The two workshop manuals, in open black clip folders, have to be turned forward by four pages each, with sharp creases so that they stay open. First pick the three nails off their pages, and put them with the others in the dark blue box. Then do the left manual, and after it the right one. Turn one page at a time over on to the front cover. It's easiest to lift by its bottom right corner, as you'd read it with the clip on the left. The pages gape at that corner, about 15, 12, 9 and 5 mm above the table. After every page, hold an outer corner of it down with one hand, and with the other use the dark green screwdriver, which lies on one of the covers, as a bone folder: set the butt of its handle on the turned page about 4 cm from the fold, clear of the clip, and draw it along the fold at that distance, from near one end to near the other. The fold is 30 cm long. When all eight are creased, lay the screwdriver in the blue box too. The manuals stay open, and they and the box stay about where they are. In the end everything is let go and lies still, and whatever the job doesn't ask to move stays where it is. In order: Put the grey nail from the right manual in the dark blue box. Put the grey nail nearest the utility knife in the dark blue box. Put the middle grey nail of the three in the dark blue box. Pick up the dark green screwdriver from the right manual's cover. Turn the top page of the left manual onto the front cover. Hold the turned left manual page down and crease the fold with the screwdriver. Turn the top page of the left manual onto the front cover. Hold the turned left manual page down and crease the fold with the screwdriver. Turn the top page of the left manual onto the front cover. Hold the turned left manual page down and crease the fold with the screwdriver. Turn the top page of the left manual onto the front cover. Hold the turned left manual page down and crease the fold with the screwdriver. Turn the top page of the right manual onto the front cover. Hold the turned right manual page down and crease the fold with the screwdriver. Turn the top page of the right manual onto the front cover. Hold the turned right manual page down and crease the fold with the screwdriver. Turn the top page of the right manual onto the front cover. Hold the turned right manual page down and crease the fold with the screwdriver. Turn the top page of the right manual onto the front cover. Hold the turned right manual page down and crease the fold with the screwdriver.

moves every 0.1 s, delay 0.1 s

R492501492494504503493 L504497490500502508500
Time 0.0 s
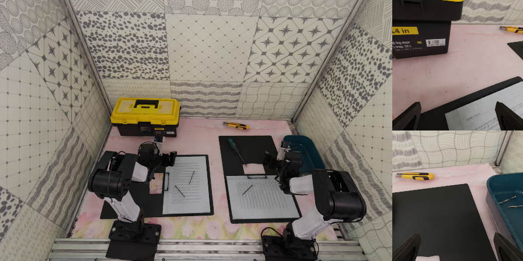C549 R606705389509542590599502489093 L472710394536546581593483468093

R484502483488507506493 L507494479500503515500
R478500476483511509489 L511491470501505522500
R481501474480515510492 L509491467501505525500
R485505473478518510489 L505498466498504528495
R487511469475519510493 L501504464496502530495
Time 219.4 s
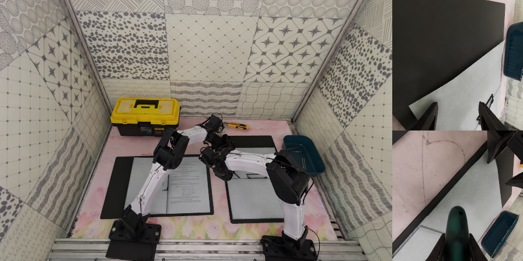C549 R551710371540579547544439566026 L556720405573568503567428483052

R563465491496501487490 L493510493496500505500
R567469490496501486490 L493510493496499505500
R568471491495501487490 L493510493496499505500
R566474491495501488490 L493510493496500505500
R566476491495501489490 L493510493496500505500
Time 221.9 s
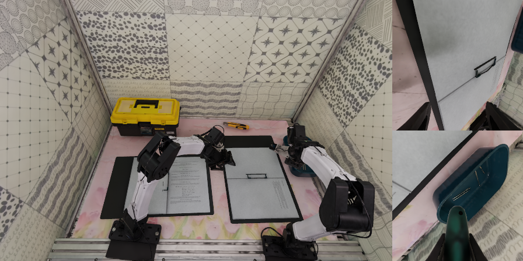C549 R627693372548581535542444571026 L548713370566575496575434499073

R542496490497501494490 L516447482510497484500
R540498491497500494490 L518446484510496482507
R541501492496499495490 L517446483509495481507
R549501492496500495490 L514449475508495482500
R541500491496501495490 L518448482508497482500
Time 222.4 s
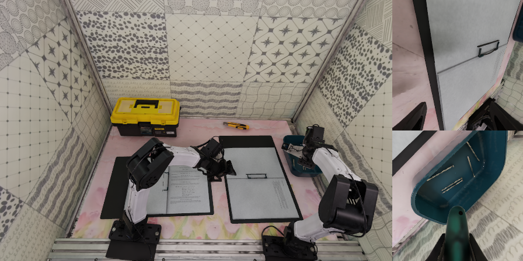C549 R642693372548580535542443571026 L546713355567574497574433503079

R540496494497500495490 L519448483508496481506
R542493497498500495490 L517450482508495481506
R550492497498501495490 L513453473507495481500
R542493494498502495490 L517452481507496481500
R526493493498501495490 L517453483507495481500
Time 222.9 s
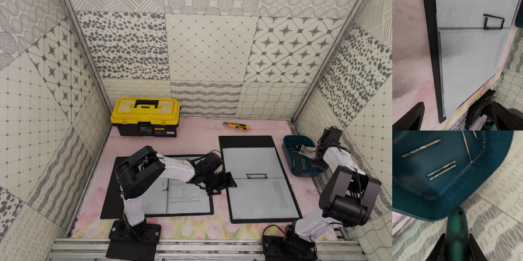C549 R658695373549580535541443571026 L544712339570571498571430506085

R512492492498501496490 L516455482506495481500
R508492491497502496490 L513459473505495481500
R509493490497503496490 L515457480505496481500
R509493489497503496490 L516458483505495481500
R509493489497503496490 L517457485505494480500
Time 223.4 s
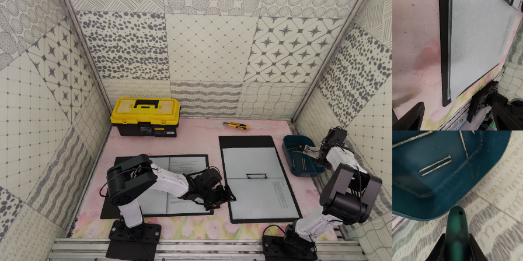C549 R658695374548580536539443572026 L542715326572570500569429509085

R508494490497503496490 L516459482505495480500
R507494490498503497490 L517459483504496481500
R505495491498503497490 L519457490504495481500
R503496493 L522457496504496481500
R501496496 L524459499504497481500
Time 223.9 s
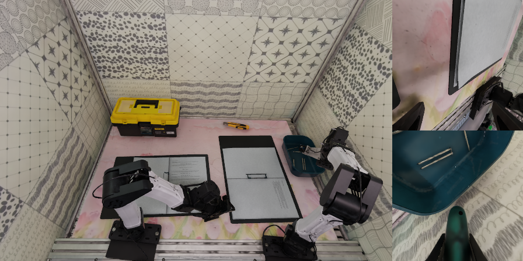C549 R660694372551579533540444573026 L540716318573568503568427511085

R500497499 L525461500503498482500
L525464500503498483500
L524468499503499484500
L522471498503499486500
L522471498502499486500
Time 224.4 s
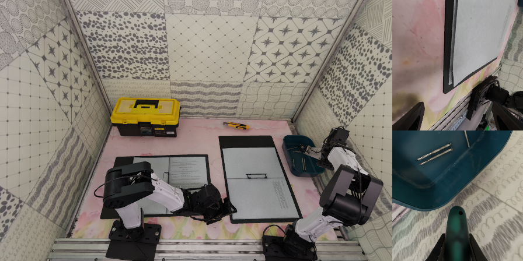C549 R660693372552579533540443572026 L542717316575566505565425511085

L522468499502499485500
L521467501502500485500
L519466503502500486500
L519465503503500486500
L519465503503500486500
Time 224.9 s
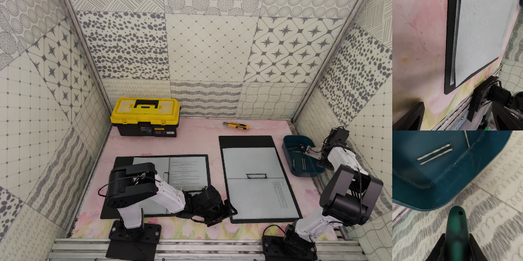C549 R660693372552579533540443572026 L543718315576565505565425512085

L519465503502500486500
L517467502502500487500
L515470501502500489500
L512476501501501491500
L509484501501500495500
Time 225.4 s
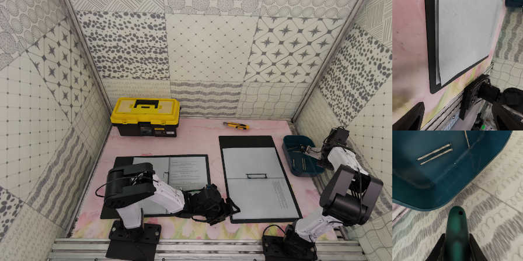C549 R660693372552579533540443572026 L547711316582557506557418510085

L504494501
hold
L499502500
L498502500
L499502500
L499502500
L499502500
L499502500
L499502500
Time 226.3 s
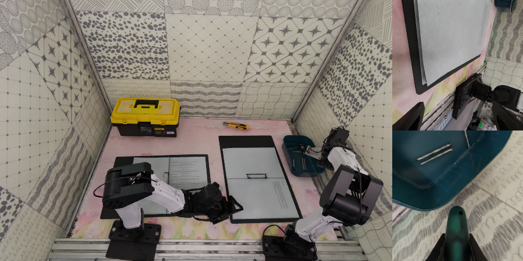C549 R660693372552579533540443572026 L548709316583556506555417510085

hold
hold
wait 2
L503506500
L506512500
L508516500
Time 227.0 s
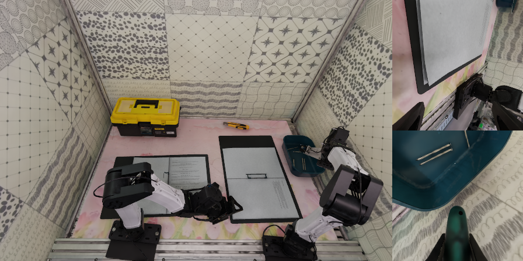C549 R660693372552579533540443572026 L548709316583556506555417510085

L507514500
L507511500
L509507500
L509509500
L507510500
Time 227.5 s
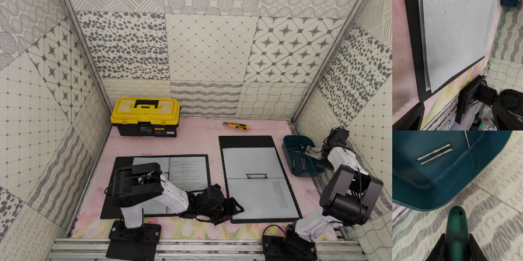C549 R660693372552579533540443572026 L550714316582557506556418510085

L508509500
L509508500
L508507500
L505506500
L502506500
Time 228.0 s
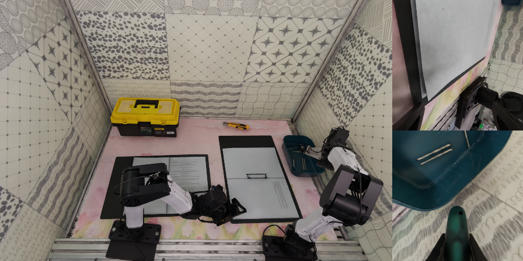C549 R660693372552579533540443572026 L553715316583556506555417510085

L501506500
L501506500
L501507500
L501506500
L500503499
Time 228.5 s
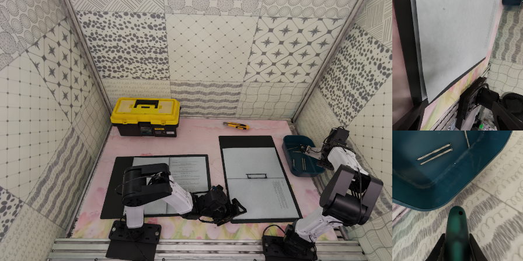C549 R660693372552579533540443572026 L553716316582556506556418510085

hold
hold
hold
hold
hold
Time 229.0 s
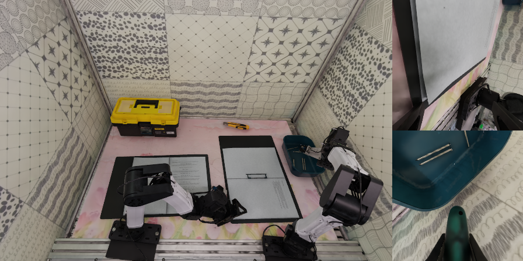C549 R660693372552579533540443572026 L553716316583556507555417510085

L501502500
L502503500
L502503500
L502502500
L502500500
L502499500
hold
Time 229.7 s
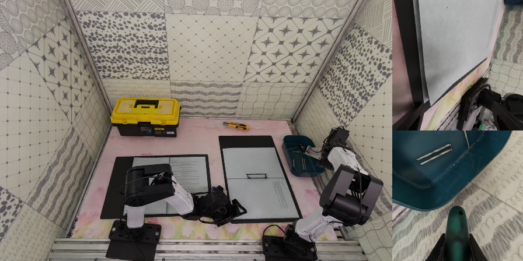C549 R660693372552579533540443572026 L554717316583556507555417510085

hold
hold
hold
L500500500500500500472
L500500500500500500472
L500500500500500500484
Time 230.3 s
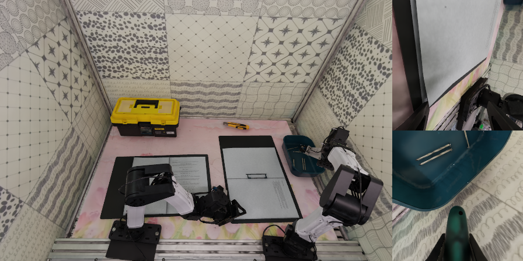C549 R660693372552579533540443572026 L554717316583556507555417510058

hold
hold
hold
L501494502
L503487504
L502488503
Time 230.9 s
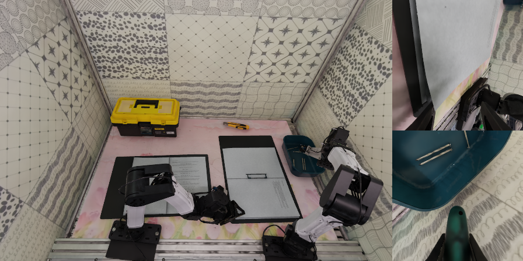C549 R660693372552579533540443572026 L554716316583556506555417510057

L500490503
L497493501
L497494501
L498493501
L498493502
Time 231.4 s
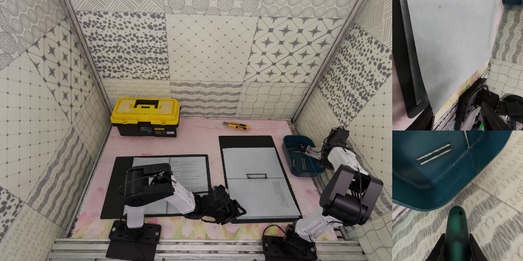C549 R660693372552579533539443572026 L555715316582557506556418510057

L498493501
L499496500
hold
hold
hold
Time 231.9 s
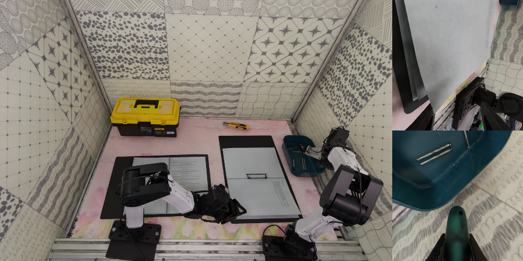C549 R660693372552579533539443572026 L555714316583556506555417510057

hold
hold
L503496506
L507492511
L511484515
L512478515501499499500
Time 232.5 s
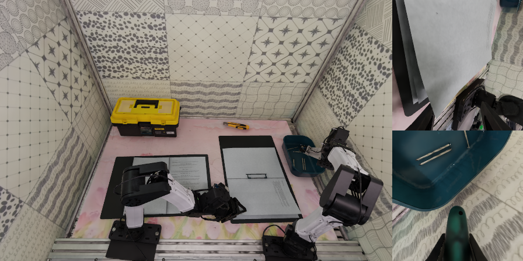C549 R660693372552579533539443572026 L556712320582556507556418511057

L509471517501498500500
L506466519501497501500
L503474516500497502500
L501475518501496503500
L498479520501496506500
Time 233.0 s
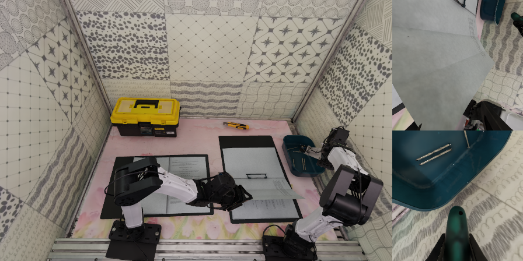C549 R660693372552579533539443572026 L560699327583554511553416512057

L498480522501495506500
L498475528501495506500
L497476531501494506500
L496478534502494507500
L495481536502494507500
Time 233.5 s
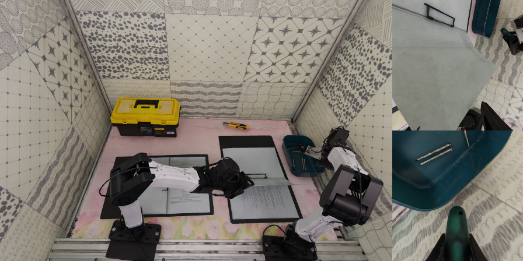C549 R660693372552579533540443572026 L561688339580558518556418515057

L494485537502494507500
L495489538501494508500
L496497540501498509500
L498505541500501510500
L497512540500504511500
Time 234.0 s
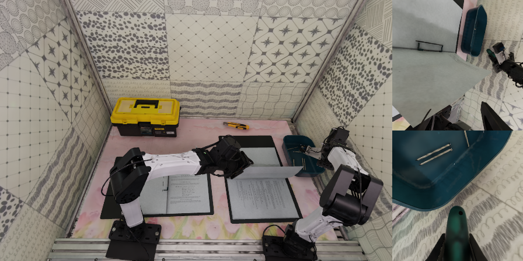C549 R660693372552579533540443572026 L560677357576559527557419516057

L498517538500508511500
L499518536500510510500
L500518536500512509500
L500522536500513508500
L500525535500514507500
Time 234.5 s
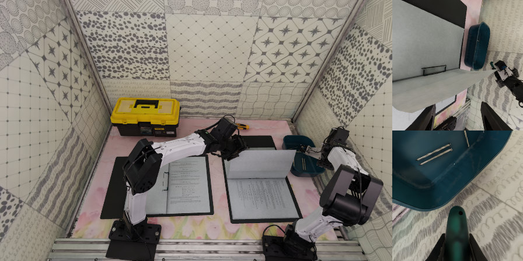C549 R660693372552579533540443572026 L559678376572565524564424511057

L500527533500514507500
L500533530500514506500
L501537528500515505500
L501541525500515505500
R485501499500501501490 L502543524500514504500
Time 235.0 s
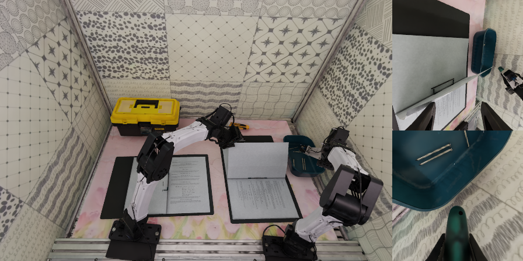C549 R660693372552579533540443572026 L558686392572568516569427500057

R470502499500503501490 L502543522500514504500
R457503497500505502490 L502543521500514503500
R465503491499506501490 L502534513500511502500
R469501485498509501490 L502536510499510502500
R468500483498511500490 L503538508498510502500
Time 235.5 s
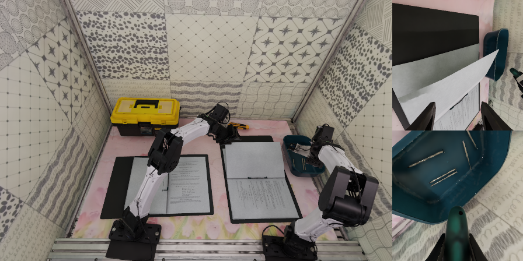C549 R646694375551579534541444572026 L558698402571569509570429489057

R462502482498512500490 L506543512498511501500
R469502484498509500490 L503540508497508502500
R472503482498511500490 L500537501496506502500
R471502481498512500490 L500530496497504501500
R464502481498512499490 L503526495498503500500
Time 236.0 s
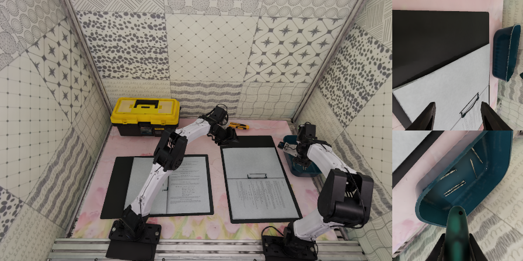C549 R633695374551581530546445570026 L558706406571570505570430485057

R471500484498509499490 L503526495497503500500
R476503484498511499490 L501529495497502501500
R476506486498512499490 L501530495497502501500
R478507488498511498490 L500532495497502501500
R483520491498508498490 L499533494496501501500
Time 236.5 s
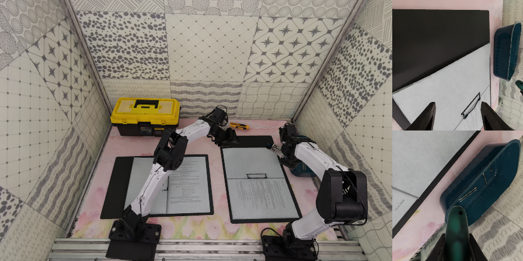C549 R618697373550582527551447568026 L558708405572570505569430483057

R496530490499508497490 L499533495496501501500
R504537491499507496490 L498533495496501501500
R507539491499505496490 L499530495497501501500
R507532495500504497490 L499529496497501501500
R506521497502503497490 L499527496497501501500
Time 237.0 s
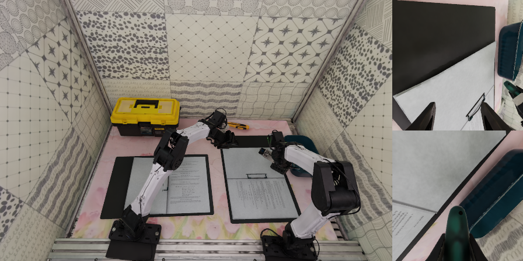C549 R615711371551583523553449567026 L558713405572570504569430483057

R505517498502503497490 L499526496497501501500
R504515495501503497490 L498528495496501501500
R505516493499503497490 L497529494496501502500
R505514491498503496490 L497529494496501502500
R505512491498502496490 L497528495496501502500
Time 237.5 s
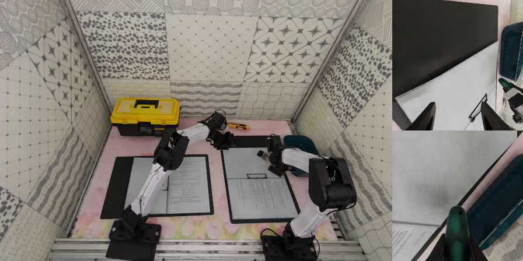C549 R615716373551582524554447565026 L558714404572570504569430483057

R505512490498502496490 L497528494496501502500
R504512489498502496490 L497529494495501503500
R503512489498502496490 L497530494495501503500
R503509490498502497490 L497529494495501503500
R504506490498502497490 L497527494495501503500
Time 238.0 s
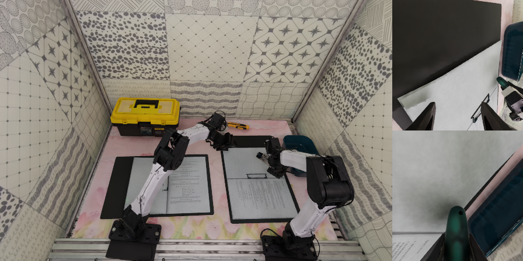C549 R615719373551582525554447565026 L557716404571570504570430484057

R505504490498502497490 L497525494495501503500
R505505489497502497490 L497524495496501503500
R505505488497502497490 L497524495495501502500
R505505488497502497490 L497524495495500502500
R504504489497502497490 L498521495496500502500
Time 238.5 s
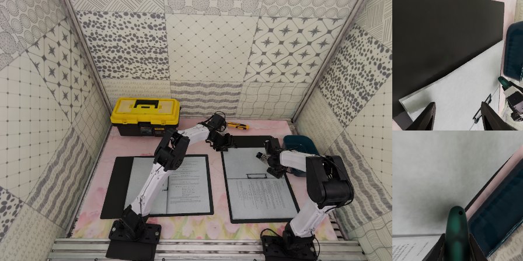C549 R615719373552581526554445564026 L557719404570571503570431485057

R504504489496502498490 L499513496497500501500
R503504490496501498490 L499512496
R503504490496501499490 L499512496
R503503491496501499490 L499511496
R503503492496500499490 L499511496
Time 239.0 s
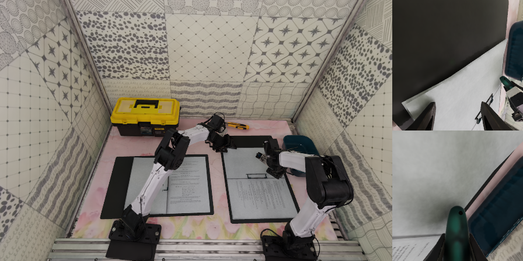C549 R615719373553581526554444563026 L557719404571570502569430485057

R503503491496500499490 L498511497498499503500
R503503492496500499490 L497511498499499503500
R503503492496500499490 L497511498499499503500
R493504494496500500490 L495511497499499503500
R484504496496500500490 L492511495499499503500
R474504497496499501490 L492511495499499503500
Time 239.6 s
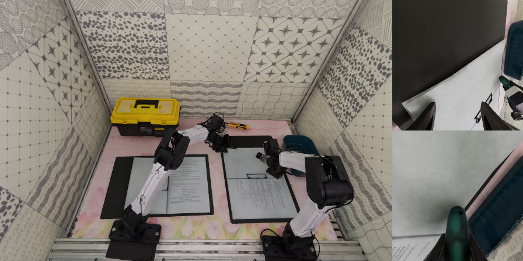C549 R615719372554580526554443562026 L557719404573568501568428485056

R466505498496498503490 L493511494499499505500
R458505499497498506490 L493511495498499506500
R452506501498498509490 L493511495498499506500
R447506503499497511490 L493511495498499506500
R445506504501497512490 L493511494498499506500
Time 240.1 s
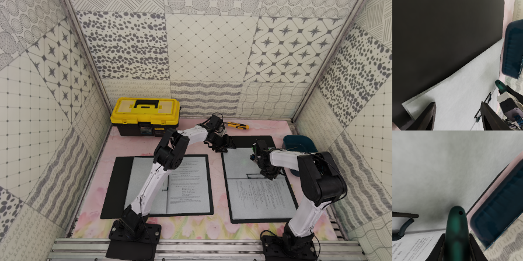C549 R606719370560577523550442564026 L556719404574568501567427484056

R442506505502496512490 L493511495498499506500
R441507505503496512490 L493511495498499506500
R440506506504496512490 L493511495498499506500
R439506507504497513490 L494511494498499506500
R437506507504497514490 L493511494498499506500
